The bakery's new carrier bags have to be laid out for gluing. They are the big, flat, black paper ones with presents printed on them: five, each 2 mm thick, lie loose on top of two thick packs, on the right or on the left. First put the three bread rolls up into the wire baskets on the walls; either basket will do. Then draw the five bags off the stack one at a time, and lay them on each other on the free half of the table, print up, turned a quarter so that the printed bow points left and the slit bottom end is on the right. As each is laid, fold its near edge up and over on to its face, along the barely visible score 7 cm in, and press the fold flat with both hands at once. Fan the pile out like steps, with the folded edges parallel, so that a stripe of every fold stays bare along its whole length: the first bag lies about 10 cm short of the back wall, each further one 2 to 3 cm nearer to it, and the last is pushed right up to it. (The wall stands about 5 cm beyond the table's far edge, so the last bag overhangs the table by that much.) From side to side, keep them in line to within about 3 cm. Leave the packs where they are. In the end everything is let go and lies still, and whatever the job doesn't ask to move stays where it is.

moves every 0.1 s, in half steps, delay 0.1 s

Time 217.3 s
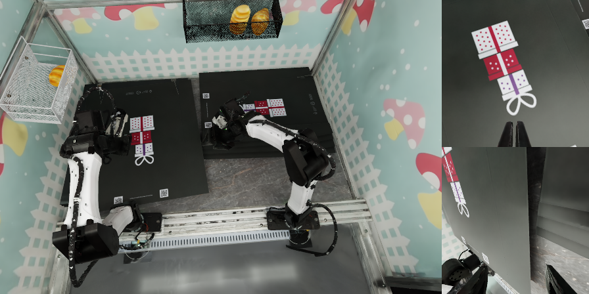C563 R489717370433574494573568506055 L417693360511585552598500479000

R475516581494490534500
R475518583492490534500
R477520581492492534500
R477520579492492532500
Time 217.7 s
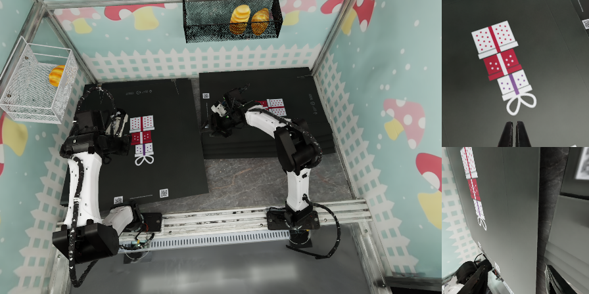C563 R486716385422562492562578506055 L417693360511585552598500479000

R479522577492492532500
R479524577492492532500
R484526567490492529500
R489530547491494523500
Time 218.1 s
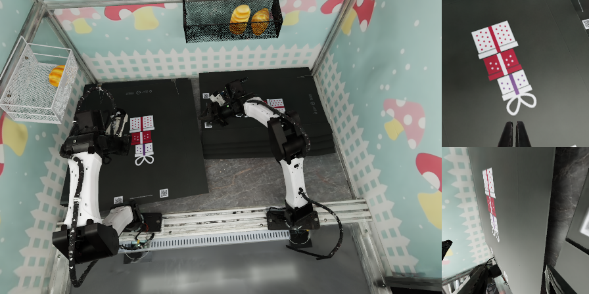C563 R483716399414550491549587507055 L417693360511585552598500479000

R488540529489494519500
R487548517489496515500
R485554515489496511500
R491552511490498507500
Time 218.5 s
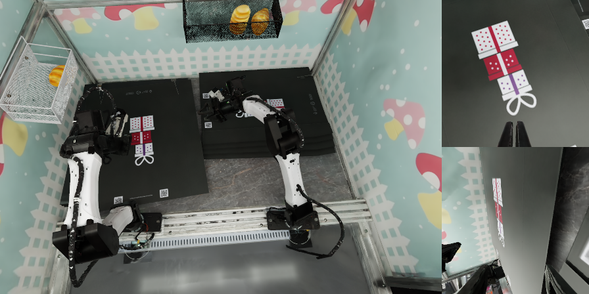C563 R481718405410542489541591507055 L417693360511585552598500479000

R494550508490498505500
R496548502492498503500
R494550502492498503500
R496554500492498503500
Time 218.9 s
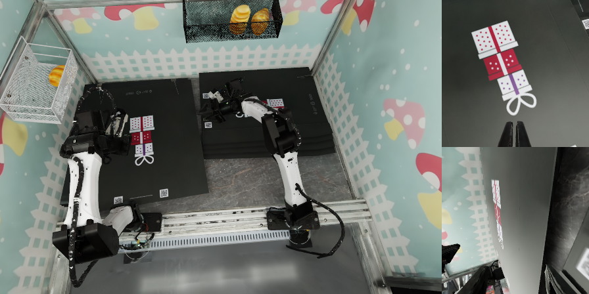C563 R480720407409540489540592507055 L417693360511585552598500479000

R494558498490498501500
R494558496490498501500
R496554494490498501500
R498548494490498501500
